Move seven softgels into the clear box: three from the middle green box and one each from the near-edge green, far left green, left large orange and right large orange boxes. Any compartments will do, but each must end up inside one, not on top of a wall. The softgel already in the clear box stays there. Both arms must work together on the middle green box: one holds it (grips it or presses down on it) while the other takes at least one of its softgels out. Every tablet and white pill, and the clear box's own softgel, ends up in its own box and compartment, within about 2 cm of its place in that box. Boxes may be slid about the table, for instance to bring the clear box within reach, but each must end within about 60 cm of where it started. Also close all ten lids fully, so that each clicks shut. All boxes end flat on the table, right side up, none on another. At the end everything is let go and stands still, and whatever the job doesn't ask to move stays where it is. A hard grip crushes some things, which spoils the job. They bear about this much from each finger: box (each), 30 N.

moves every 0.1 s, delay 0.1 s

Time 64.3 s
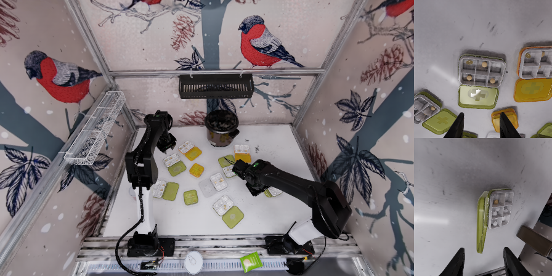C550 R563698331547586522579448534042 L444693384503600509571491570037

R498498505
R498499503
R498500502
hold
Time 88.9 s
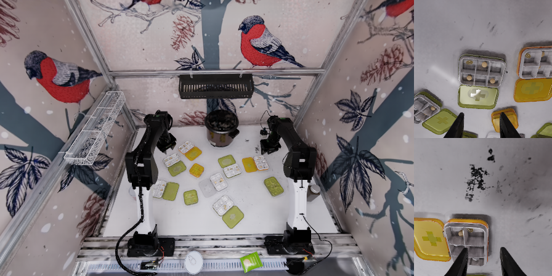C550 R583708390493600495599508514034 L444693384503600509571491570036

R496516496496500503500
R496516496496500503500
R496516496496500503500
R496516497496500503500
R498514497496500502500
R499508499
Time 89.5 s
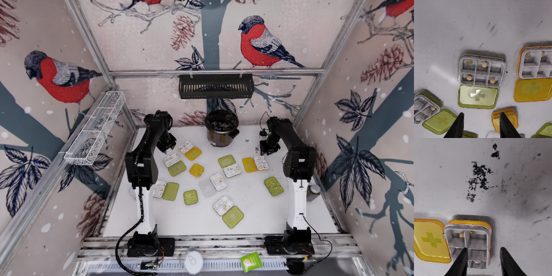C550 R582711389491599491598510514034 L444693384503600509571491570036

hold
R500497500
R500496501
R500496501
R500496501
R500496501
R500497500
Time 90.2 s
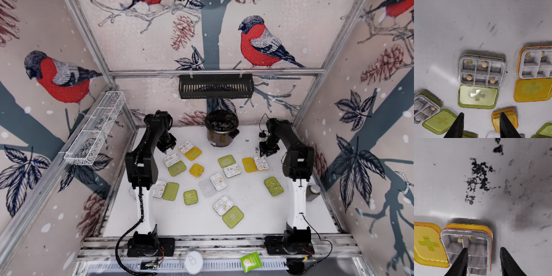C550 R582712389490599491598511514034 L444693384503600509571491570036

R500498499
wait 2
R500500499
R500503499
R500506499499500500500
R500510498498500499500
R500512498
R500513498
R501513498
R501512499
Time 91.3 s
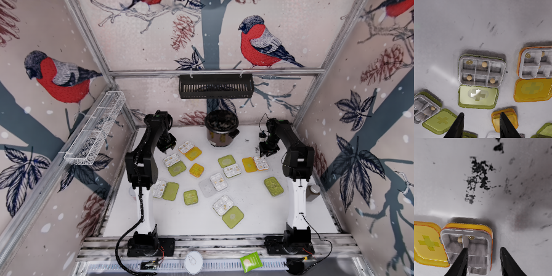C550 R582713388490599490598511514034 L444693384503600509571491570036

R501510501
R500510500
R500510500
R501510500
R501509500
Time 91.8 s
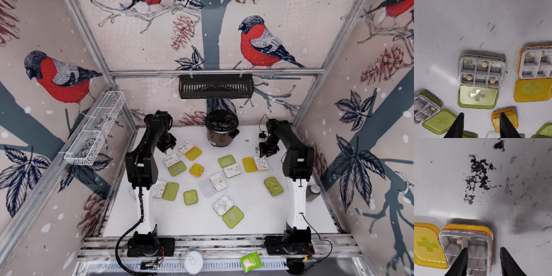C550 R582714388490599490598511514034 L444693384503600509571491570036

R501507500
R501505500
R501502500
hold
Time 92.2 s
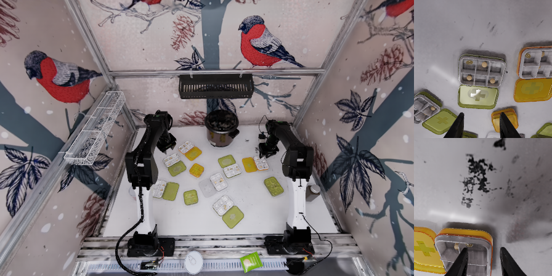C550 R582716388490599489598511514034 L444693384503600509571491570036

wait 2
R499499500499500500500
R497499500
R496498499
R495497498
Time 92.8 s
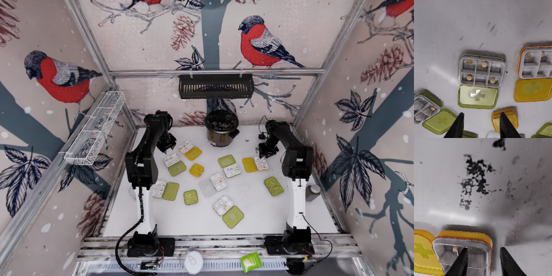C550 R582716388490599489598511514034 L444693384503600509571491570036

R495496498
R495496498
R495496498
R496496498
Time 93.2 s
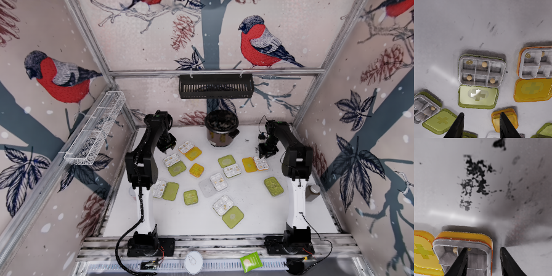C550 R582716388490599488599511513034 L444693384503600509571491570036

R496497498
R497498498
R498500499499499501500
R499501499
R499503500
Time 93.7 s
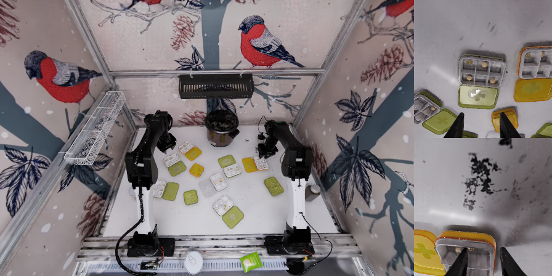C550 R581716388490599488598511513034 L444693384503600509571491570036

R500505500498500500500
R500504500
R500504500
R500504500
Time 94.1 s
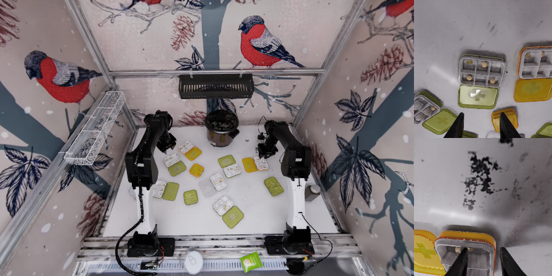C550 R581716388490599487598511513034 L444693384503600509571491570036

R500504500
R500504500
R500503500
R500503500
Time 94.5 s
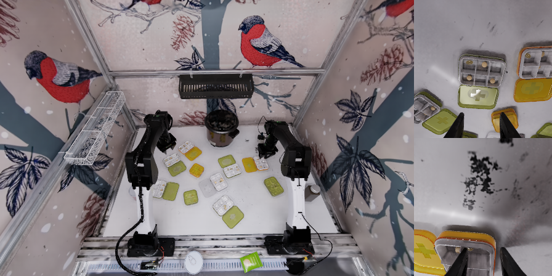C550 R581716388490599486598511513034 L444693384503600509571491570036

R500503500
R500503500
R500503500
R500503500
R500503500
R500503500
R500503500500500500488
R500503500500500500488
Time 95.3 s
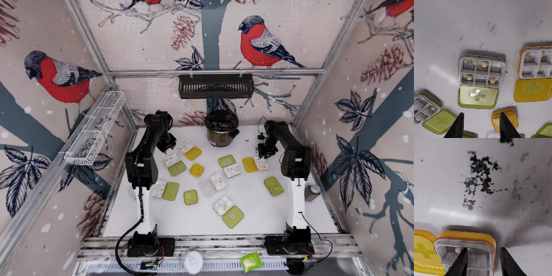C550 R581716388490598486598512513030 L444693384503600509571491570036

R501503501500500499493
R500503500
R499503500
R499503500
R499503500500499500507
R499503500500499500507
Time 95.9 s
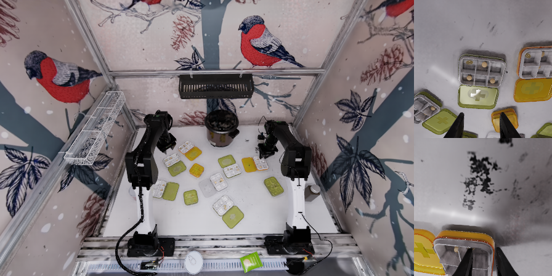C550 R582716388491599486599511513026 L444693384503600509571491570036

R499503499500499501505
R498503499
R498503499
R498502499
R498499499
R498496500501500501500
R498488502503500501500
R498479504506500501500
R499472505507500501500
R499466506509500500500
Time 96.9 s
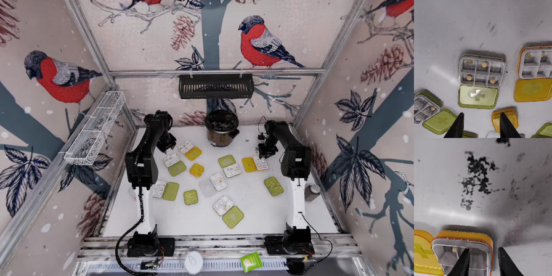C550 R582716388491599487599511513030 L444693384503600509571491570036

R499465506511500499500
R499464506513501498500
R499465505516501496500
R499465506518501495500
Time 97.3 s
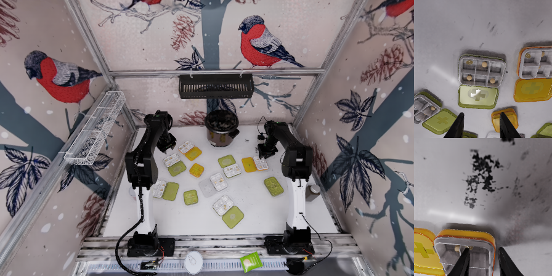C550 R581717387492599489599509514030 L444693384503600509571491570036

R499464508520502494500
R500462512522502494500
R500463514522502495500
R499464514522502496500
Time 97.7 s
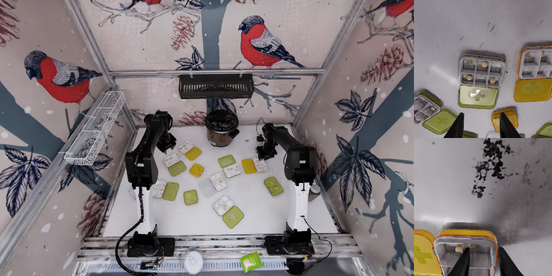C550 R579716384498600499599502515030 L444693384503600509571491570036

R500466515519501497500
R500468514516501498500
R500473514512501499500
R501477512509501500500
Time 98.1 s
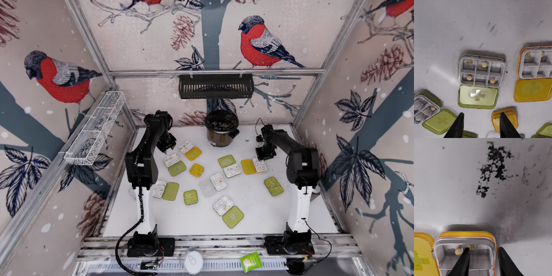C550 R578717384500600506599499516030 L444693384503600509571491570036

R501478511507502500500
R501480510506502500500
R502480510506501500481
R502480510506501500481
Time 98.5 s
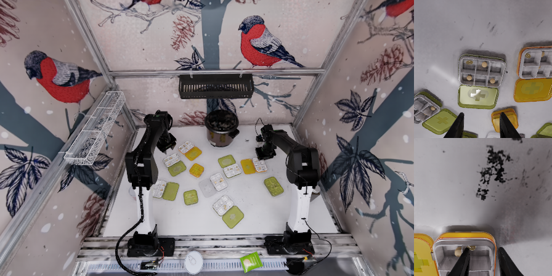C550 R578717385500600507599499516022 L444693384503600509571491570036

R502480510506501500490
R501480509506501500500
R501480509506501500500
R501480509506501500500
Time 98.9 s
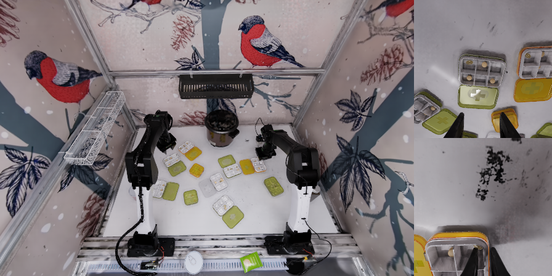C550 R578716385500600507599499516012 L444693384503600509571491570036

R501480509506501500500
R501482508506501500500
R501484506505501500500
R501486504504501500500
R501489502
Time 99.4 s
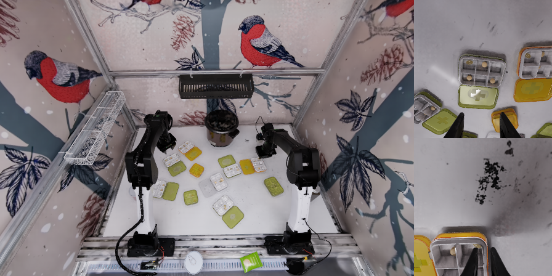C550 R578713386500599511599498515012 L444693384503600509571491570036

R501494501
hold
R501502500
R501502500
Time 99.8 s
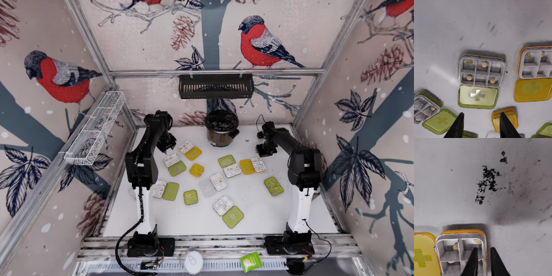C550 R578711387500599513599498514012 L444693384503600509571491570036

R501502500
R501502500
R501502500
R500502500
R500502500
R500502499
R500502499
R500499499
R500496499
R499493499501499501500
R498491497502499501500
R496491494506498502500
R494491493510498502500
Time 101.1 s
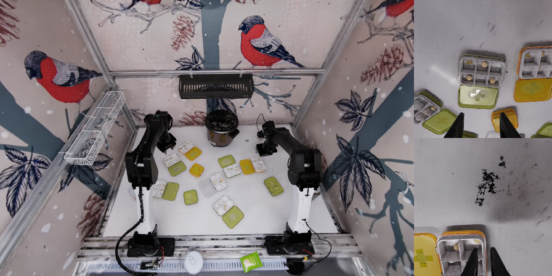C550 R578710387500599515599498514012 L444693384503600509571491570036

R494491493511498503500
R493492499513498503500
R493496503510498502500
R493500503507498502500
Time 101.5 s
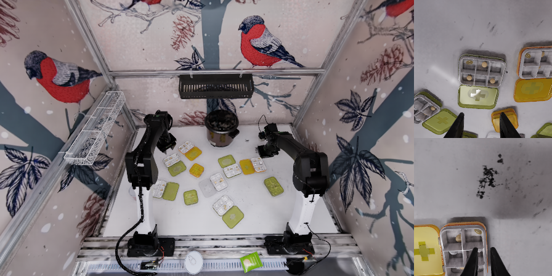C550 R579708384500597524599497514012 L444693384503600509571491570036

R493504504504498501500
R494509501501498501500
R494510498
R494512497498498501500
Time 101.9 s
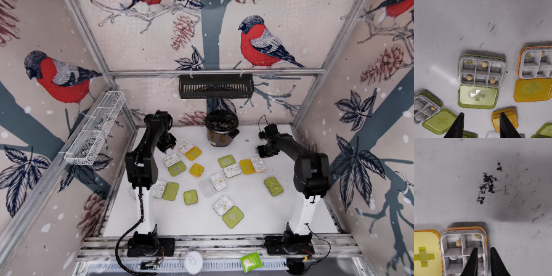C550 R578708386499596528599497514012 L444693384503600509571491570036

R494512496497498501500
R495512495497498501500
R495512495497498501500
R495512495497498501500
R495512495497498501500
R495512495497498501500
R495512495497498501500
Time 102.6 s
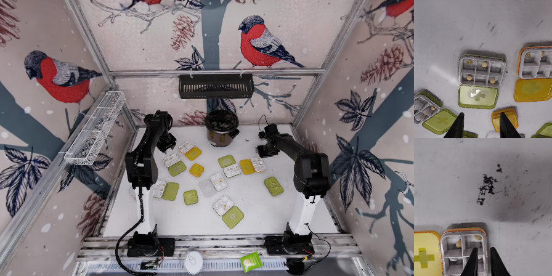C550 R578709386499596528599497514012 L444693384503600509571491570036

R495511496498498501500
R497507497
R499502499
hold
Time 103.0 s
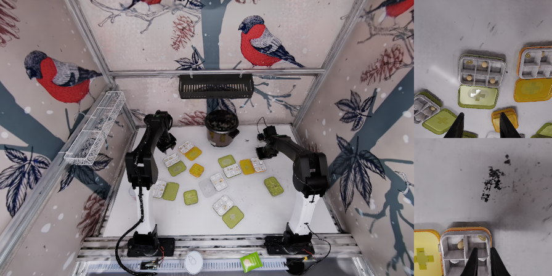C550 R577712385498597525599498516012 L444693384503600509571491570036

R500498501
hold
hold
hold
R500495500500501500517
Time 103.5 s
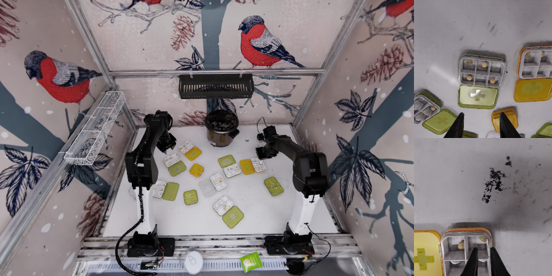C550 R577712385498597526599498516012 L444693384503600509571491570036

R500491500500501500517
R496489500499500499509
R491487499498499499500
R488488500497498499500
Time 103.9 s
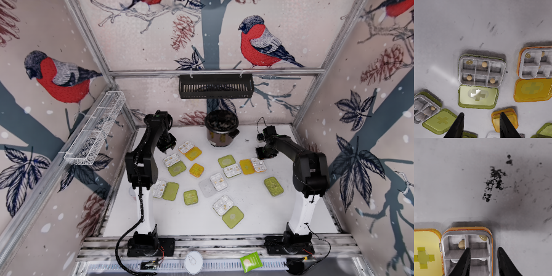C550 R576711385498597525598498517028 L444693384503600509571491570036

R487493499497498499500
R493502498495499498500
R498510496494500498500
R501511498495501498500
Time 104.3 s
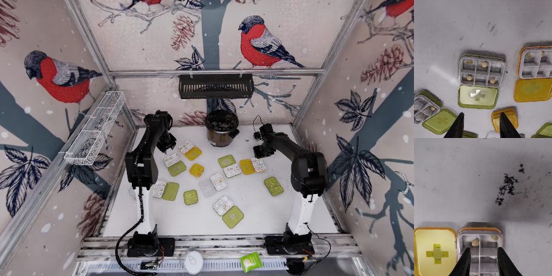C550 R572710385497597523598498521028 L444693384503600509571491570036

R502508498496502499500
R502503500498502499500
hold
R502499501
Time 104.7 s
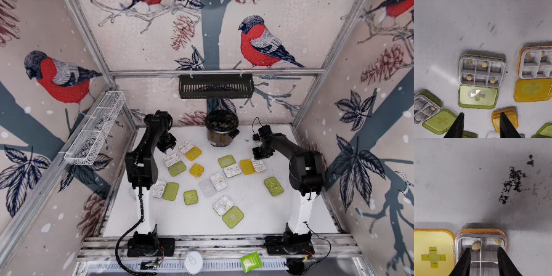C550 R572712384497598520598498521028 L444693384503600509571491570036

R502499501
R502499501
R502499500
R502499500
hold
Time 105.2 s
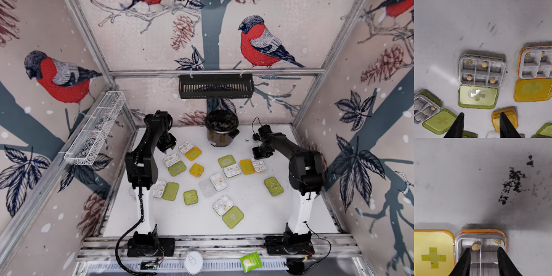C550 R572712384497598520598499520028 L444693384503600509571491570036

hold
hold
hold
hold
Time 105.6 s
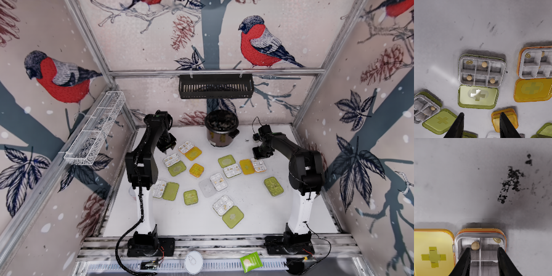C550 R572712384498598520598498519028 L444693384503600509571491570036

hold
R500502500
R501504500499500500500
R501507500498500500500
R502510500497500500500
R502509500
R502508499498500500500
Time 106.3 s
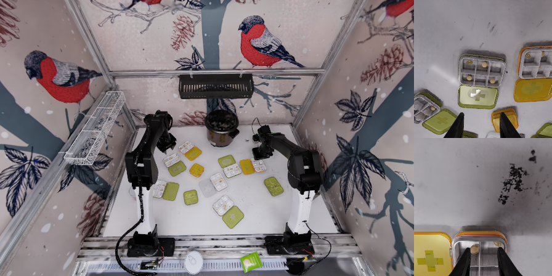C550 R572715385499599517598498519028 L444693384503600509571491570036

R501504500
hold
hold
hold
